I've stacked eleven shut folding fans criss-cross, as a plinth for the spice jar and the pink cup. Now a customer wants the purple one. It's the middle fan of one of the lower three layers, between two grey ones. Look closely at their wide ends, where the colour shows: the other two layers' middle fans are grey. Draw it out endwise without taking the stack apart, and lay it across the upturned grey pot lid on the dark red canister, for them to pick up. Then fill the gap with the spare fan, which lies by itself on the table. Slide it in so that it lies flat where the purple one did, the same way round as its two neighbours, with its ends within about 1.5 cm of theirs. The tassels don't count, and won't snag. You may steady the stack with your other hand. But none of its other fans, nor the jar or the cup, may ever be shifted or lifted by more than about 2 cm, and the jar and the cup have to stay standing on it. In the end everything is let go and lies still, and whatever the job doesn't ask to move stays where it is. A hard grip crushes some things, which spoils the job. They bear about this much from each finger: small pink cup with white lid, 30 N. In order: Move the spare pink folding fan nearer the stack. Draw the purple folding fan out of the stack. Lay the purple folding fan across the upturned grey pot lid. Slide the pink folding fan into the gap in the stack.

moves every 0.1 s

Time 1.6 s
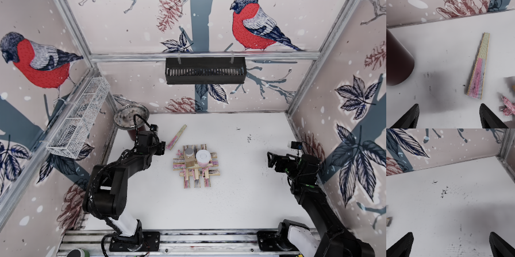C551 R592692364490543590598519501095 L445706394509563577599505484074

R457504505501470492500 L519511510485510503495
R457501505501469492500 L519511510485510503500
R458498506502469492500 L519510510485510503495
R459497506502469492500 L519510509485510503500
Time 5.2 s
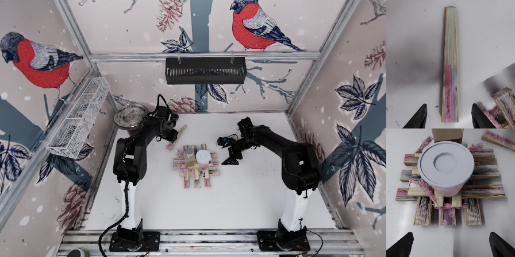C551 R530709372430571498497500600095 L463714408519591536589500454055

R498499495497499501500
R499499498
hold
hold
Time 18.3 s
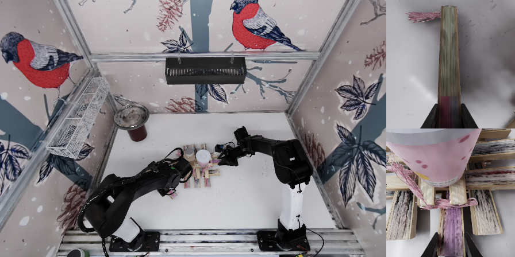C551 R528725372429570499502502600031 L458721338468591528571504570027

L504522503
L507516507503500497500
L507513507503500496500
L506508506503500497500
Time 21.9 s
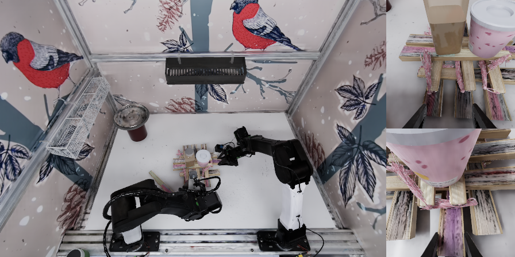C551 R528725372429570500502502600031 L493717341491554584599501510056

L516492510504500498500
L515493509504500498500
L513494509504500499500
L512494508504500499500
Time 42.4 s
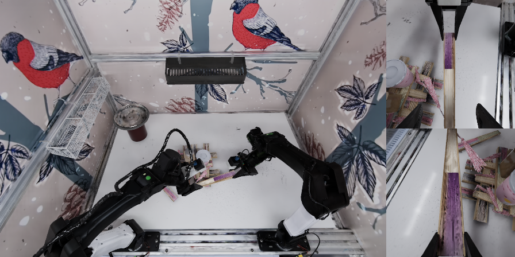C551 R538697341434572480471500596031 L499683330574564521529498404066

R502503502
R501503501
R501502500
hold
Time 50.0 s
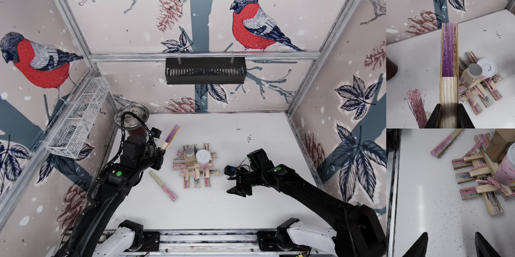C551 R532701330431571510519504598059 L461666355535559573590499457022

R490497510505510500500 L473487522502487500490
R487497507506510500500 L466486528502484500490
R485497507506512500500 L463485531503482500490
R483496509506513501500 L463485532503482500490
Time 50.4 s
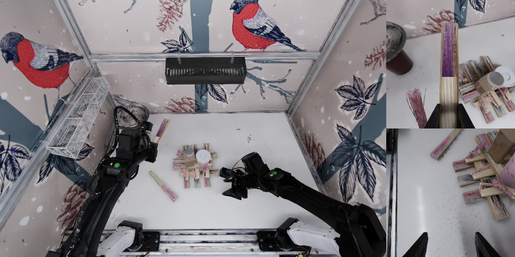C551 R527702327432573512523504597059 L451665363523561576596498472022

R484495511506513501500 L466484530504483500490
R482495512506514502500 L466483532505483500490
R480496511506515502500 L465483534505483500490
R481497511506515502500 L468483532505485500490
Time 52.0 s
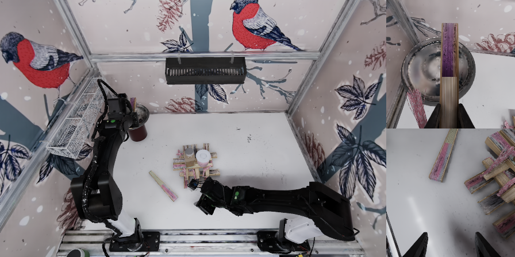C551 R497712320445577532550500586059 L419666402490564576599499514022

R462488518507518509500 L478500526502496501490
R463488518507518509500 L480502523502498501490
R466487518507517509500 L485501521
R465488516507516508500 L486499521503500501490
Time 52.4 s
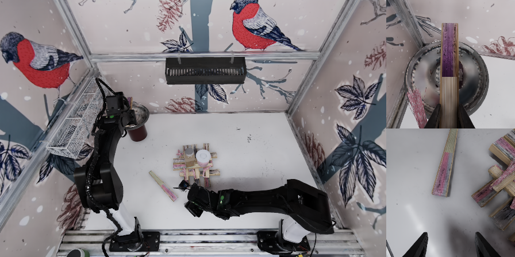C551 R487715320449577539559499581059 L414669408487565575598499518022

R471488515506514508500 L488498519503500501490
R477487516506513508500 L492496513503501501490
R480487515506512507500 L495493509503501501490
R481487514506511507500 L497492507504501501490
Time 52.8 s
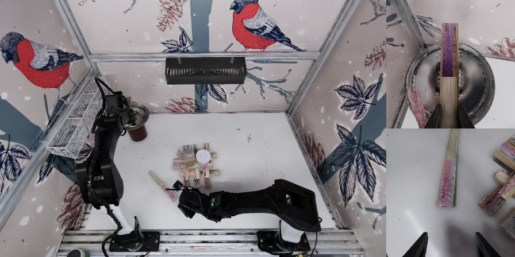C551 R482716321451576543564499577059 L412671410486565574598499519022

R482488513506510506500 L497491507504501501490
R485488513506510506500 L497492507503501501490
R486489513506509506500 L497493506503501501490
R487489513505509505500 L497494506503501501490
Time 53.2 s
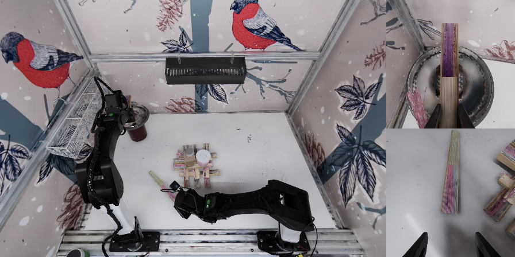C551 R478716321452575545567499574059 L412669411487564576598499518022

R487489512505508505500 L498497504
R489487512505508505500 L499499502
R493488512506507505500
R495488512506506505500
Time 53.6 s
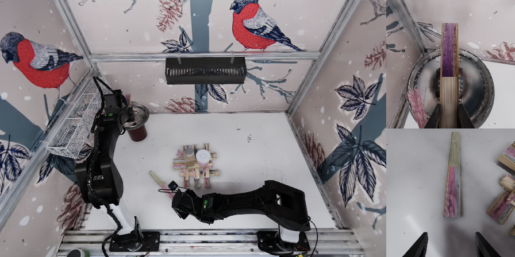C551 R476716321452575546568499573059 L411669412487563577598499518022

R495488512505506504500
R495488512505506504500
R495488512505506505500
R496489511505505504500
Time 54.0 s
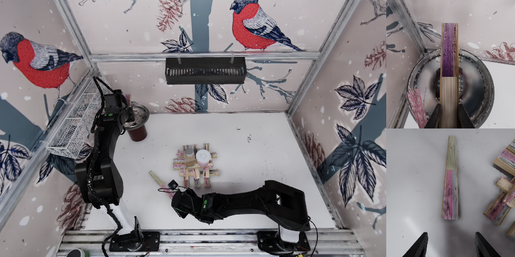C551 R476715322453573549570498571059 L411669412487563577598499518022

R496492508504503504500
R496493505502502503500
R497495503
R498497501
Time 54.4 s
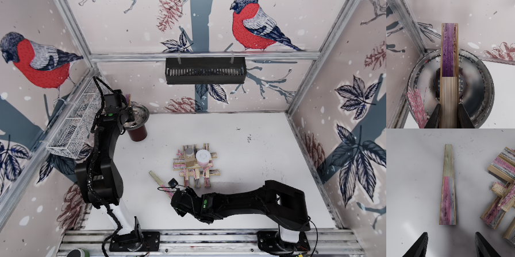C551 R475714324452571552572498569059 L411669412487563577598499518022

hold
hold
hold
R494510504500500500495 L500510502500500499504
R489519508501500500495 L500521505501500499500
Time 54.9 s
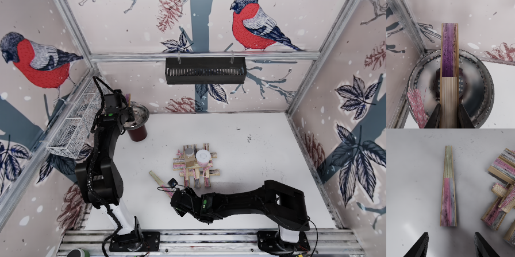C551 R474714324452570552572498569056 L411668412487562578598499518022

R486528511 L499530506501500498500
R486530511 L500539505500500497500
R490522509 L500534503
R491514507 L500525503
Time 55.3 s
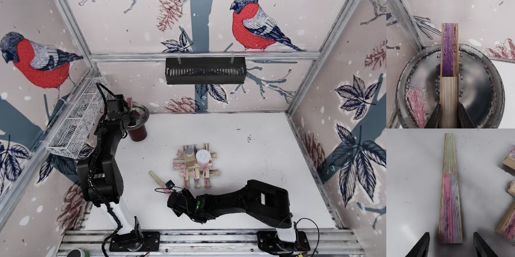C551 R471724327453571552573497568055 L411677414488562578599498517022

R494510503502499502500 L500518502
R495512502 L500517502
R498510502 L501517500
R501508502 L501516498
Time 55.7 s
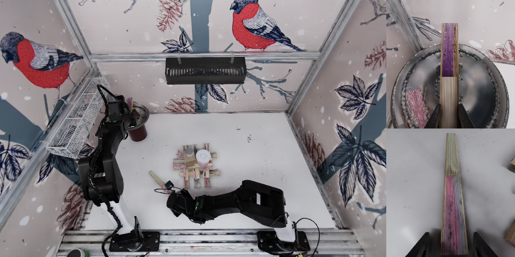C551 R469726327451570553573499568055 L410679415488560579599498517022

R502505501 L501513497
R503504501 L502512497
R504505501 L502512496
R505506501 L501513496498499498500
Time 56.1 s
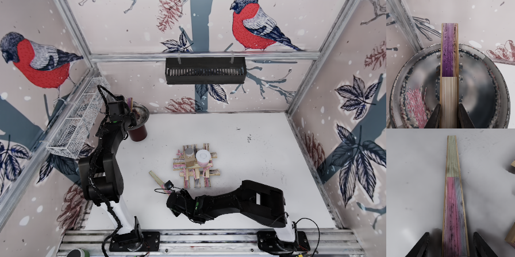C551 R468726327451569553573499569055 L410680415488560579598497517022

R504506500500499498494 L501511496498499499530
R505506500500499498494 L501506498499500499530
R505506500500499498489 L501502500499500500519
R504505499500499498489
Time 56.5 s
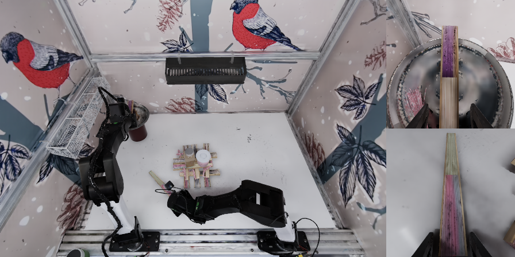C551 R469727328451569553572498569043 L411682414488561579598497518051

R501502499500500499489 L501502499
R500500499499500500489 L501502499
R500500500499500500489
R500500500499500500489
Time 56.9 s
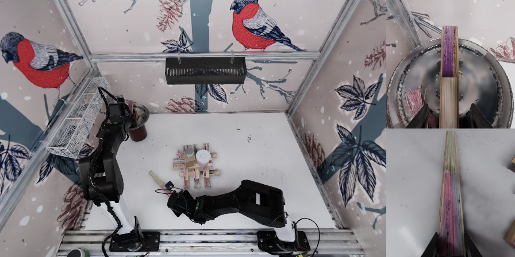C551 R470728328452570553572497569031 L411682414488561579598497518051

R500500499499500500489
R500500499499500500494
R500500499500500500494
R500500499500500500494 L501490497
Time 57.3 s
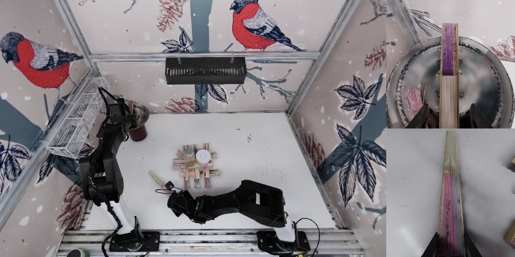C551 R470728328452570553572497569031 L411683414488562578598497518051

R500500499500500500504 L501480494
L502470487
L504459480
R501490499 L506455469504500501500
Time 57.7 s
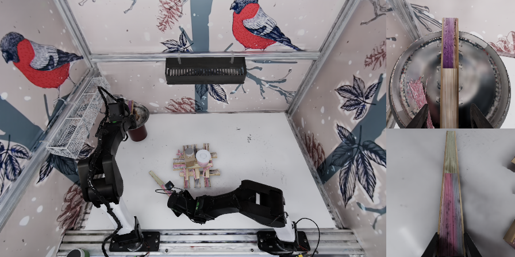C551 R470728328452570553572497569031 L411680410488565575598497518051

R501479500 L508454462505500501500
R501478500 L506467467504500501500
R508471498500498501500 L505482471
R510466496500497502500 L504491477
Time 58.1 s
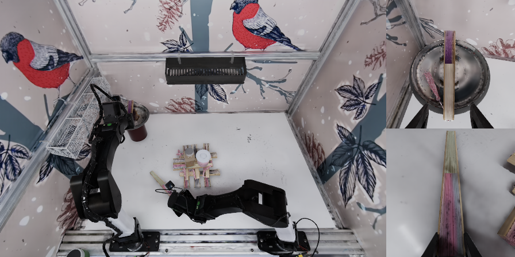C551 R472725327453571552572496570031 L413669402488561578598497518051

R512463495501496503500 L504494477
R508468496501497504500 L504490482
R508475497501497503500 L503488487
R508481497501497502500 L502490492
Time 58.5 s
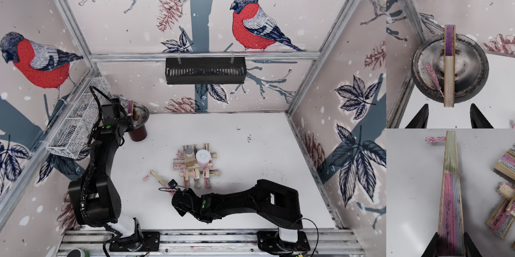C551 R475719325451570551570497571031 L413669398488562577598497518051

R509482497501496502500 L501493494
R507479497501497503500 L501494494
R505478498501497504500 L501493494
R503478498501497504500 L501493495
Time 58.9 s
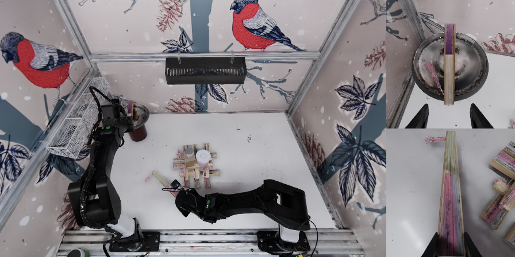C551 R478717324450571550568497573031 L413669397488562577598497518051

R504480498501497503500 L500494497
R504481498501497503500 L500497499
R502483499502498503500
R500485499502498503500
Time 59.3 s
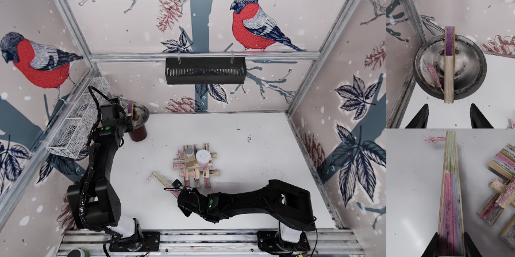C551 R479716324449571549567498574031 L414667396488561578598497518051

R499486500501499503500
R499486500501499503500
R499486500501499503500
R498486500501499504500
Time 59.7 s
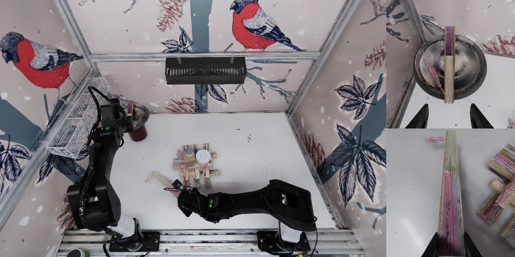C551 R479715324449571549567497574031 L414667396488561578598497518051

R498487501501499504500
R499492501
R499496501
R498499500
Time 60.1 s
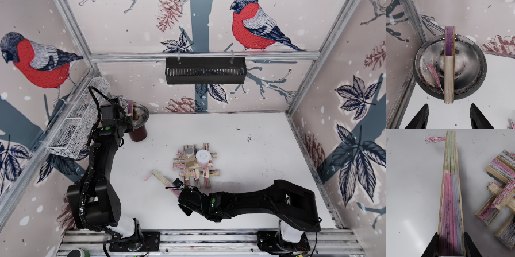C551 R480712324447569549566498575031 L414667396488561578598497518051

R498499500
R498499500
hold
hold
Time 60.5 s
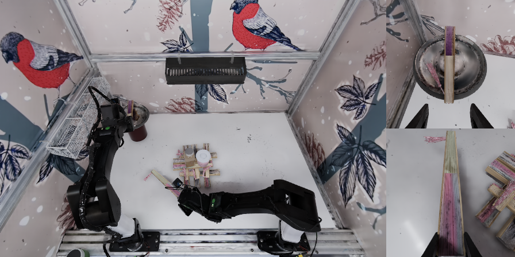C551 R479712324446569549566499575031 L414667396488561578598497518051

hold
hold
hold
R513498499500496499500 L505503493500501500500
R526495497500492500500 L511505484
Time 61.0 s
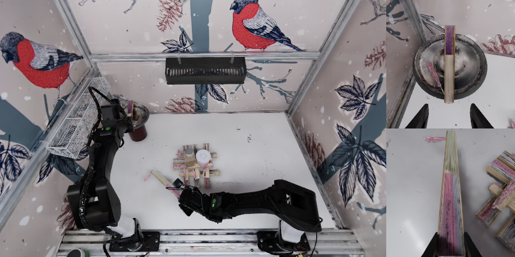C551 R481713323446569548565499576031 L414669395488562577598497518051

R538491496501489500500 L516505476500502500500
R539486495501486502500 L519497473502503501500
R524488495501488502500 L513491480504502501500
R524491494501486502500 L513494479503501501500
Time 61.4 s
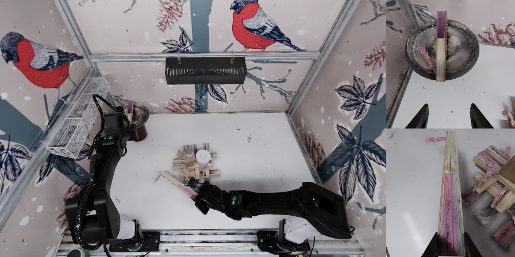C551 R495709323441568543558499581031 L419671387491563577599497514051

R528494494501485501500 L515499476
R526497492500486500500 L513500479501501501500
R527494495500486500500 L514499476
R530496493500484499500 L515500473502500501500
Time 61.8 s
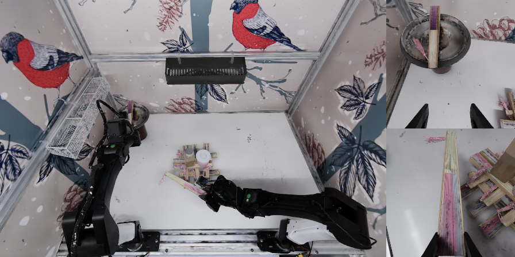C551 R504706324435565538549499587031 L425673380493562578599498511051

R527502491499486498500 L512502476
R531503492498487497500 L514502475501500500500
R533504493498487497500 L515504475
R529505491497488497500 L513506476499499500500
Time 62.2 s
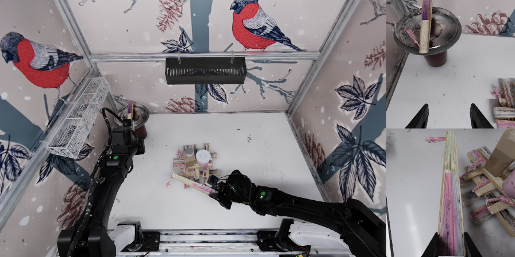C551 R515704325431564534542498591031 L431674372495561579600498508051

R532505492497488497500 L516507474499499500500
R533506491497487497500 L517509471499499501500
R525508489496488497500 L511509476
R525508490496488497500 L513510476
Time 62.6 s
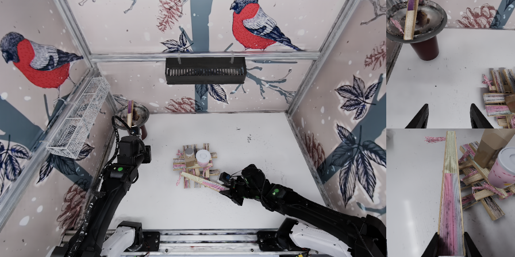C551 R525703326430565531538496593031 L438676364498560580600499504051

R524508489495487497500 L512510478499497501500
R529506491495488498500 L515514475499497501500
R529504491496488499500 L516513476500496500500
R524503489496486499500 L512512480500494500500
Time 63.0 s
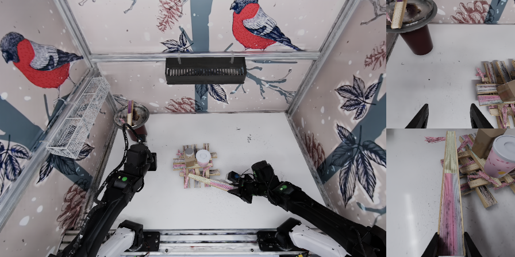C551 R535705328431566527533496594031 L445680357500560580600499501051

R521502489495486500500 L510512481500493500500
R518499490496487501500 L509512483500493501500
R516497492496487502500 L508511484501493501500
R515496493496488502500 L508511485501492501500
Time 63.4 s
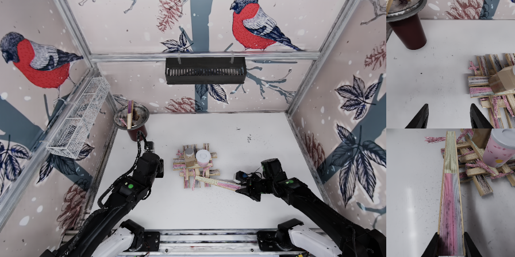C551 R544706329430568523527496596031 L452684352500560580600500500051

R514496494495488502500 L507511486502492501500
R514496494496488503500 L508511487502492501500
R513496495495488503500 L507512488502492501500
R513496495495489504500 L508511490502492500500
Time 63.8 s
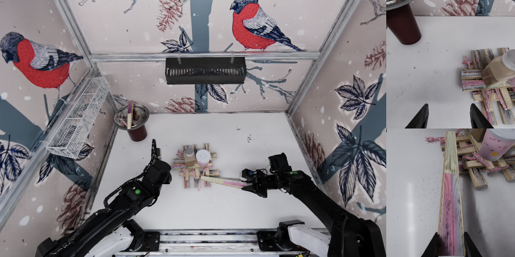C551 R550706332430569519521495598031 L459688347500559581600500501051

R512495496495489504500 L509512490502492501500
R514496497495490505500 L511512490503492501500
R515496499495491505500 L512512490504492501500
R518496502495491505500 L511512491504492500500
